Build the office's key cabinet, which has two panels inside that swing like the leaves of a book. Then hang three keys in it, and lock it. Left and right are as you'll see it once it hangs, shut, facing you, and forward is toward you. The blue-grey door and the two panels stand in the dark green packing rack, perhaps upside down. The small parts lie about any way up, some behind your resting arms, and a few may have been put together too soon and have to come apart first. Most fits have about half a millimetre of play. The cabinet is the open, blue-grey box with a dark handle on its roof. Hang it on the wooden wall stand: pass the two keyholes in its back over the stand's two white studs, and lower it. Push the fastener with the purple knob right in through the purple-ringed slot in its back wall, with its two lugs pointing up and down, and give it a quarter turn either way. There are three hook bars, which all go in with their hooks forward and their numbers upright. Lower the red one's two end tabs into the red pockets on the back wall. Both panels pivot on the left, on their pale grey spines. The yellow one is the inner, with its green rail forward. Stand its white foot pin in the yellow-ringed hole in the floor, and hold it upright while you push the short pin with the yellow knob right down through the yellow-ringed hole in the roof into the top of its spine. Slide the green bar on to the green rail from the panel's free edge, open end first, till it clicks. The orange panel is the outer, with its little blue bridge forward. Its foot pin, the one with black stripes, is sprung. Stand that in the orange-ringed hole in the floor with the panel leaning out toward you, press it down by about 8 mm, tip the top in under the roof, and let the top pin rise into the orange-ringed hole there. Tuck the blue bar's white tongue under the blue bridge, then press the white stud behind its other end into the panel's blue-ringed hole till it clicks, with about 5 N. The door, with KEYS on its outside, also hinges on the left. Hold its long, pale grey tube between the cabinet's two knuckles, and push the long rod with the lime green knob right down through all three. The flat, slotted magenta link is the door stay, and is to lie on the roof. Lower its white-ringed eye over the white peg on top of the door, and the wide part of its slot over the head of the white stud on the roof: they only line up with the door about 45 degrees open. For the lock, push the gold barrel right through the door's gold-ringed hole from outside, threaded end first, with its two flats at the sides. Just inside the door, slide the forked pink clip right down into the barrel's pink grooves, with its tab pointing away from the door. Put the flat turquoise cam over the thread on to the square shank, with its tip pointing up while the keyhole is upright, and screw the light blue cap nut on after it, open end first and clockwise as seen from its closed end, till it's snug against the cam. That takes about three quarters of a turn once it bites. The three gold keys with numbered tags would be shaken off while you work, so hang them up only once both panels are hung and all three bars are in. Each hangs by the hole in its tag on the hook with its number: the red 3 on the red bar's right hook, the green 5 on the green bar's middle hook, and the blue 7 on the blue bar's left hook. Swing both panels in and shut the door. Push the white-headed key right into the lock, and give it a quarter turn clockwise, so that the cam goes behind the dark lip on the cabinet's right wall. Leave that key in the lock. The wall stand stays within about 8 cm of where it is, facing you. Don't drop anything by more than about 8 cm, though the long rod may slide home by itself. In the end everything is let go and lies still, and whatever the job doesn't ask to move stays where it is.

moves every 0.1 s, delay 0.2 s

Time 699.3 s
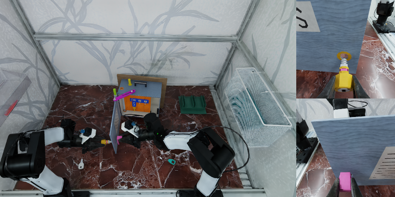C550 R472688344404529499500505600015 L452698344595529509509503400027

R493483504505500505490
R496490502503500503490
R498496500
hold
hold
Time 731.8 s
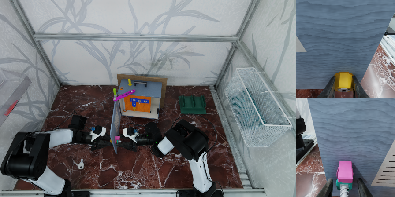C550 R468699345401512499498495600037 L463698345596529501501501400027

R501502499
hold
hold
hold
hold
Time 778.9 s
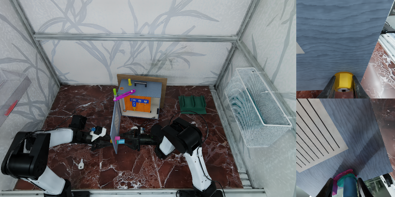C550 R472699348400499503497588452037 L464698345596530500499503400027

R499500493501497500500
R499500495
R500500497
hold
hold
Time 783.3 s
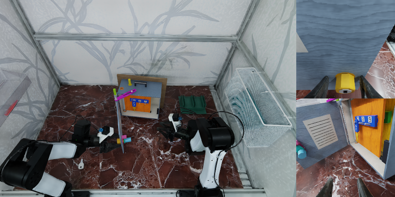C550 R523701370410509542543515589037 L473699347594530518519500402051

R522502508520504487500 L517494517502481498500
R522502508520504487500 L517495518502480498500
R522502508519504487500 L516497519501480498500
R522502508518505487500 L514499520500480498500
R522502507516505488500 L513499521500480498500
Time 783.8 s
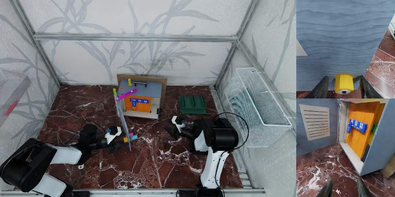C550 R532701373414510551548482586037 L482698348590529533534501406051

R520502507513504490500 L514497522501479498500
R519502506509504492500 L515495524502479498500
R513502504505503495500 L516492527503479497500
R507502502501501497500 L516489530504478497500
R504502501 L516489531504478497500
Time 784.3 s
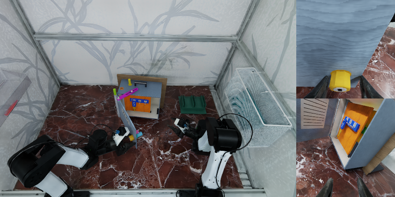C550 R538701376419511557549460578037 L489701351582533547550499414051

R503502501 L516490531503477497500
R503501501497501501500 L516491532503476497500
R504501501497501501500 L515493532502476497500
R503501501497501501500 L514496534501475498500
R503501501 L513499535501474499500
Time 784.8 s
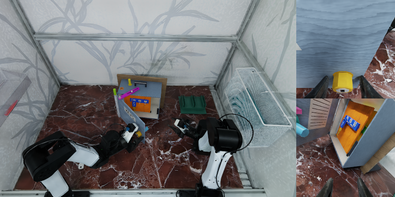C550 R539701376419511557548458577037 L498699358570531564567501426051

L513500535501473499500
L512502535500473500500
L511501535500474500500
L510501535500475499500
R499498501 L507502531501479499500
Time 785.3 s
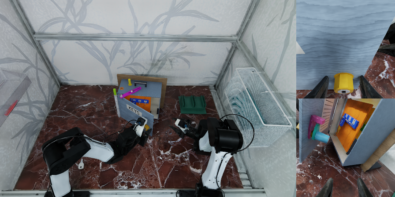C550 R539702376419513557549461578037 L507698369551531580584501446051

L505503526500482500500
L502505522500484500500
L502504519500485500500
L501505518500486500500
L500506517500487500500
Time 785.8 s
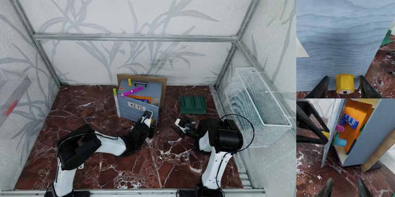C550 R539702376419512557549461578037 L511696378535530589593500463051

L500506517500488500500
L500505515501489500500
L500505513501490500500
L499505512501491500500
L500504512501492500500
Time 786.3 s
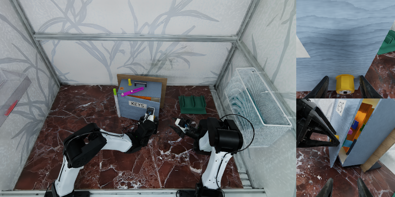C550 R539702376419512557549461578037 L512696383526530592596500473051

L500503512501493500500
L500503512501493499500
L500504510501494499500
L499505507501495500500
L498506505501496500500
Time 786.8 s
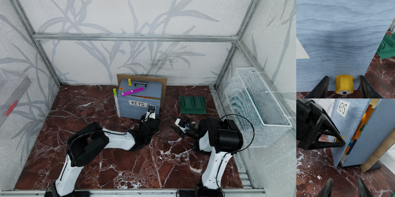C550 R539702376419512557549461578037 L514696386521529593597499478051

L499506504501496500500
L499505504501496500500
L499505504501496500500
L499504504
L499501502
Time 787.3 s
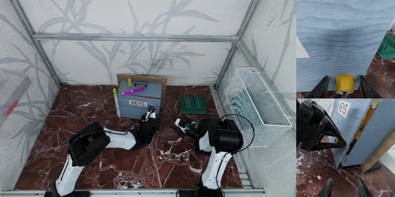C550 R539702376419512557549461578037 L513697387519529594598500480051

L500499502
L501497501
L501498501
hold
hold
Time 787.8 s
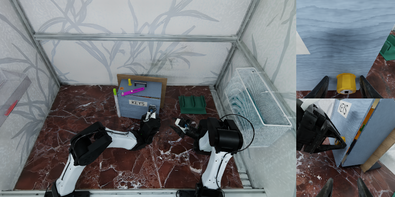C550 R539701376419512557549461578037 L513697387517529594598500482051

hold
L501500501
L501500503500499500500
L502500505500498500500
L501500506499497500500
L500501506499496500500
L498503506499496501500
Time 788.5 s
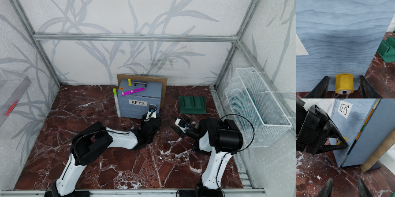C550 R539701376419512557549461578037 L514697389517527595599498483051

L497505506498495502500
L496506505498495503500
L495505504498497503500
L500500500500500500500
hold
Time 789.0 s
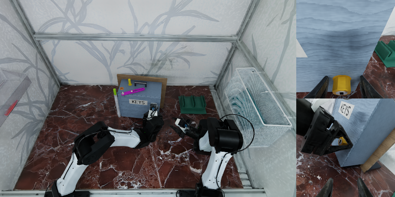C550 R539701376419512557549461578037 L515696390512527596599498488051

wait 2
L498499494
L497498488500500500500
L495497483
L491495480500498500500
L488494472498499503500
L483491466496500505500
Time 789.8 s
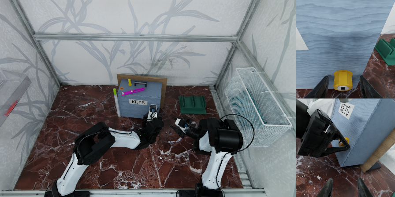C550 R539701376419512557549461578037 L514699387512528595599499488051

L471494470492501509500
L460500477488502513500
L462505485488501513500
L459511487485503513500
L456515485482504514500
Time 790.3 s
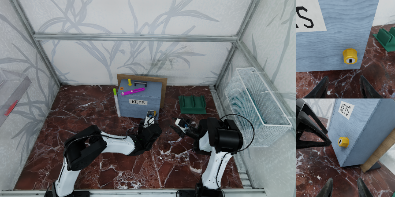C550 R539701376419512557549461578037 L506698378511536593599507486051

L460515484483505512500
L460511482482505510500
L459512479480505510500
L461513479481505509500
L458513476480504509500
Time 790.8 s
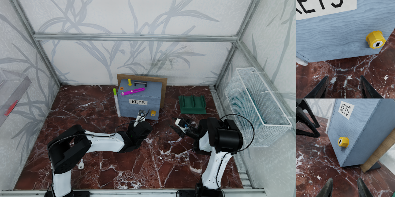C550 R539701376419512557549461578037 L493701375509553584597515480051

L456514473478504508500
L457514473479504508500
L456513471478503506500
L455513468478503505500
L456513466478503505500
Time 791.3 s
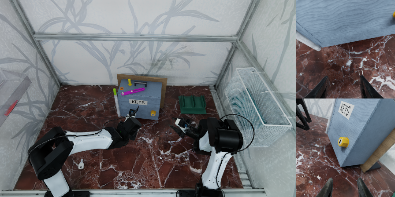C550 R539701376419512558549461578037 L479703370506569572596516476051

L455512464478502504500
L455511462477501504500
L456511462478501503500
L455510459478499502500
L455510457478498501500
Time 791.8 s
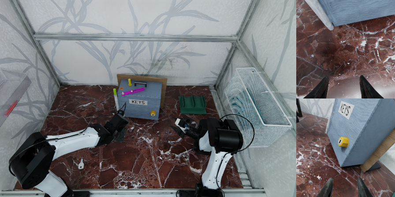C550 R539701376419512558549461578037 L463705363504583556596512475051

L458509457478498501500
L458509455478497501500
L459509453478496500500
L461509453479496500500
L461507451479494499500
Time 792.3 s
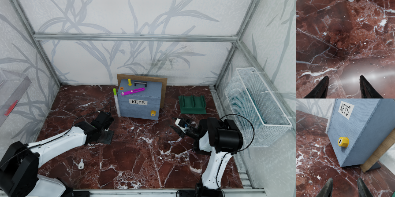C550 R539701376419512558549461578037 L448706354502592539598505482051

L462507450479493499500
L466507451480494499500
L467507449480493499500
L467506447480492498500
L471506449481492499500
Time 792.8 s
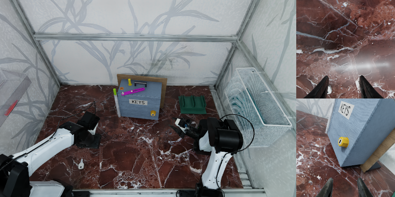C550 R539701376419512558549461578037 L434707344501597523600500494051

L474506451483492499500
L479507454484493499500
L481508457485493499500
L484506461487495499500
L490509467489498499500
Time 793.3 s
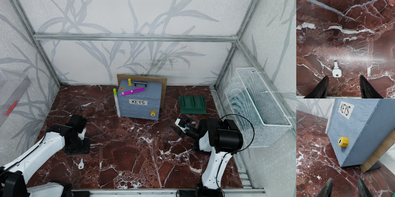C550 R539701376419512558549461578037 L423708334500599511600499509051

L494511471491499499500
L498513475491500499500
L498512478493500499500
L498511481494500499500
L498512481494500499500
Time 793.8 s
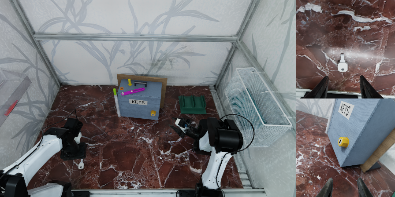C550 R539701376419512558549461578037 L421711330499600506599500512051

L498511482494500499500
L499508483494500499500
L499506484494501499500
L500505484494501499500
L500505483494501499500
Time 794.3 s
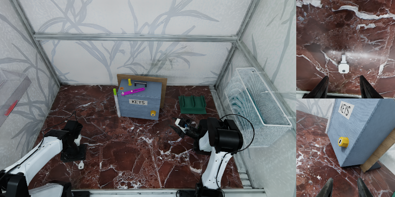C550 R539701376419512558549461578037 L420713329499600506599500514051

L500504483494501499500
L500504482494501499500
L500503485494501499500
L500501488496500499500
L500500493
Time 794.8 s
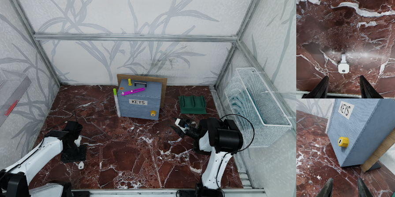C550 R539701376419512558549461578037 L420714327499600503599500513051

L500499496
hold
hold
hold
hold
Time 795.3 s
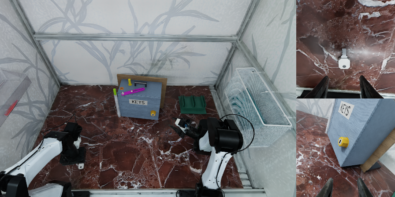C550 R539701376419512558549461578037 L420714325500600500599500513051

hold
L499507501500500500491
L499514500500500500491
L500519500499500500495
L501519502
L501516505
L501512506
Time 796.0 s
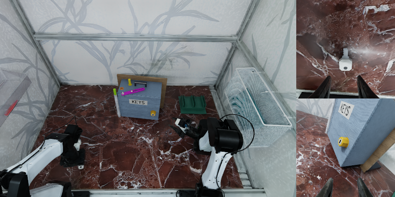C550 R539701376419512558549461578037 L419719323500600498599501513043

L501510506
L501510506
L501511505
L500511504
L500510504
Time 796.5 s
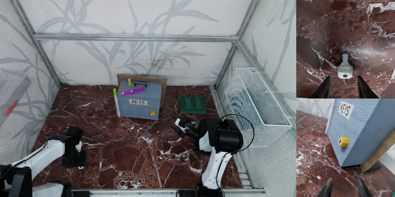C550 R539701376419512558549461578037 L420723324500600498599500513043

L500506504
L501504504
L501502503
L500502502
L500502502
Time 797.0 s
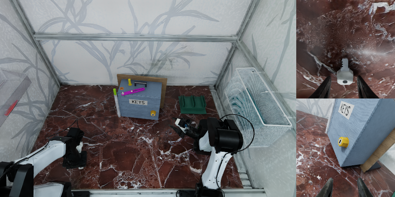C550 R539701376419512558549461578037 L420725324500600499599500513043

L500502502
L500502501
hold
hold
L500501500500500500460
L500500500500500500460
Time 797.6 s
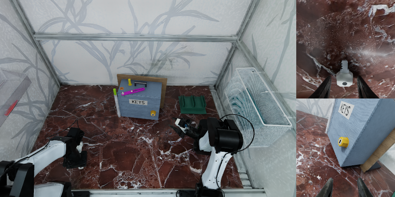C550 R539701376419512558549461578037 L420725324500600500599500513043

L500500500500500500477
L500500500500500500477
L500500500500500500477
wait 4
L499491494498500500490
L499483489495500501490
L509473501497505498490
L520466519501509496490
L530469530501514495490
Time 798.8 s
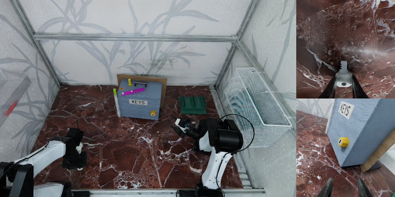C550 R539701376419512558549461578037 L419723322500600496599501513025

L536478529498517495490
L530487519496515497490
L531491517496515498490
L533491519497516499490
L533491520497515499490
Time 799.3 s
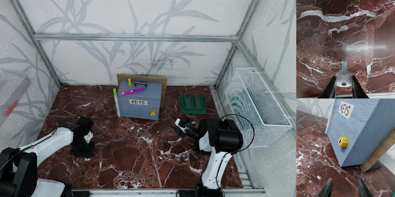C550 R539701376419512558549461578037 L431716333503600495600497494025

L535492522498515499490
L535493522499515500490
L537494522499515501490
L539496521500515501490
L538497521500515501490
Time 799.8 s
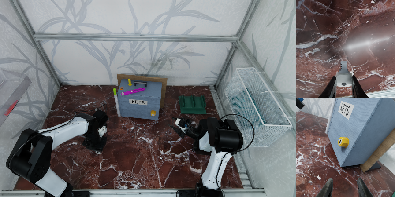C550 R539701376419512558549461578037 L446715342501600491596496473025

L538497521501515502490
L526497515501510501490
L527497515502509501490
L529497516503510502490
L537498522505512501490
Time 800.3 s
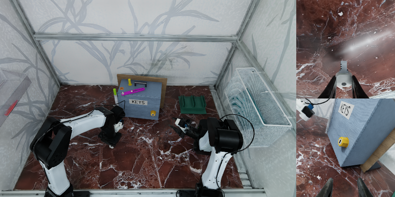C550 R539701376419512558549461578037 L460716348500600491590496457025

L529499516504509501490
L528499515505508500490
L528499517506507500490
L531499521507507499490
L531499519507507498490
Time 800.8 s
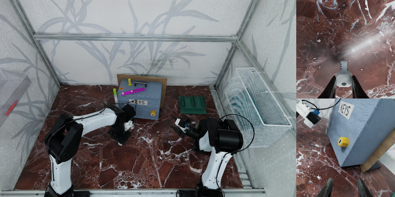C550 R539701376419512558549461578037 L472717354500600495585497447025

L521498513505505499490
L516501511505503499490
L514504510504502499490
L514506510504502499490
L515506510504502499490
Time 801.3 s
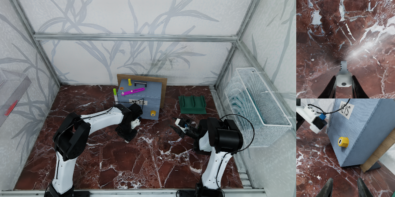C550 R539701376419512558549461578037 L480718358502600499582498442025

L513502509504502499490
L510501508504502499490
L507502507504501499490
L505505506503501500490
L503507504
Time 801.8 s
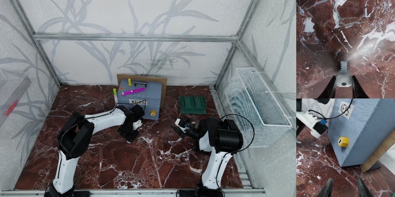C550 R539701376419512558549461578037 L482721359503600500581498441025

L501508501
L500507501
L500505500
L501504501
L500503501
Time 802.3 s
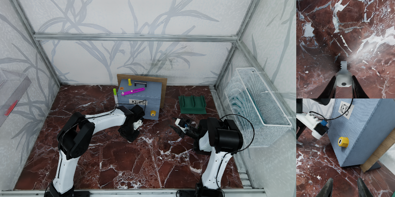C550 R539701376419512558549461578037 L483722359504600501581498441025

L500504500
L500503500
hold
hold
L500503500
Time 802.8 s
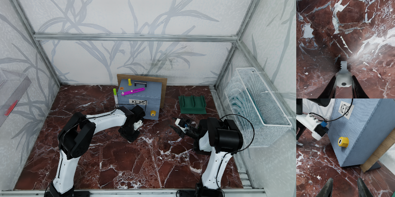C550 R539701376419512558549461578037 L483723359502600502580499440025

L500505500
L500508500
L500509500
L500506500
L501502500
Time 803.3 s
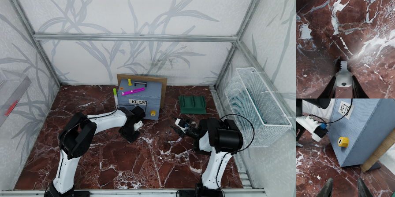C550 R539701376419512558549461578037 L483725359502600502580500440025

L500500500
hold
L500499500
hold
L500499500500500500522
L501499501500500500522
L501499501500500500519
hold
L501498501
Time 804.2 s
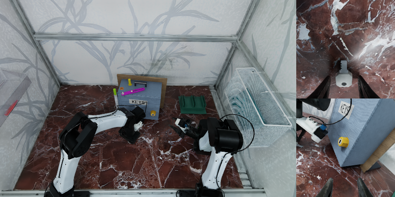C550 R539701376419512558549461578037 L483725359502600502580500440045

L501498501
L501498501
L501498501
L504494505503500498500
L507491509504500497500
L509488511509500493500
L510486512514500489500
L508486509517500487500
L507483508519500485500
L510482511521500484500
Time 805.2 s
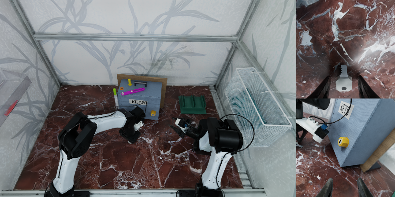C550 R539701376419512558549461578037 L483725360506599508580500440045

L511483513521499483500
L511484513521499484500
L511483513521499483500
L511482514522499483500
L511480514522499482500
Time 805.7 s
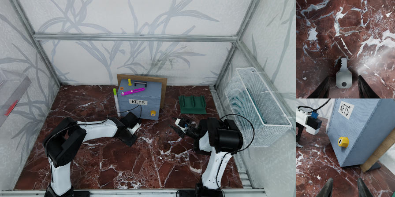C550 R539701376419512558549461578037 L483724360520595526580500439045

L512479514522499482500
L512478514523499482500
L512476514523499482500
L512475514523499481500
L512473515524499481500
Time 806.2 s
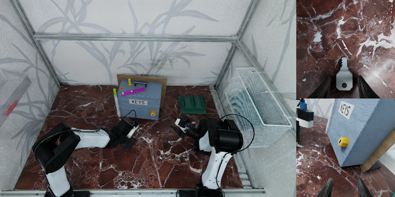C550 R539701376419512558549460578037 L483724359532585543580500440045

L512471514524500480500
L512469514525500480500
L512467513526500479500
L510472511524500481500
L507480508521500483500
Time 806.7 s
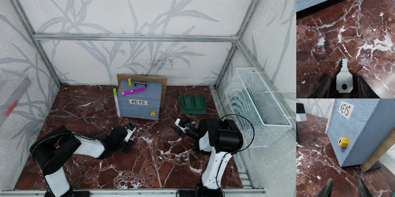C550 R539701376419512558549460578037 L483723360544569558580500440045

L505484506516500487500
L504485505512500490500
L504483505510500492500
L503487503508500493500
L499494499506500495500
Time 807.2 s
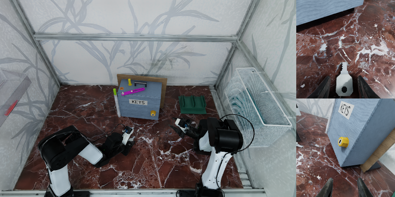C550 R539701376419512558549460578037 L484722361550555566580500440045

L498498497505500496500
L498497498505500496500
L500493500505500496500
L500491501504500496500
L500491500504500497500
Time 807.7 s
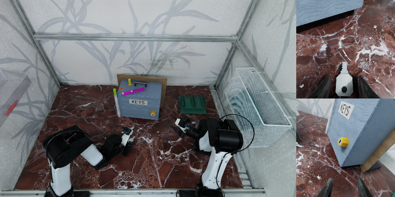C550 R539701376419512558549460578037 L483724360551553567580500440045

L500491500503500497500
L500491500503500497500
L500491500503500497500
L500492500503500497500
L501492501503500497500
L502492502503500498500
L502494502
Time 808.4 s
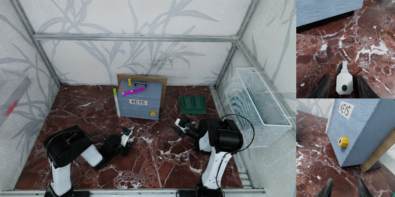C550 R539701376419512558549460578037 L483723360552552568580500440045

L501496501
L501497501
L500498500
hold
hold
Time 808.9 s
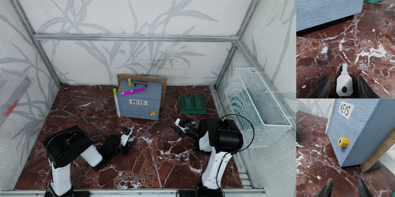C550 R539701376419512558549460578037 L483722361552550569580500440045

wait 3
L500503500
L501504500
L501506501
L501508501499499500500
L501508501
L500509501
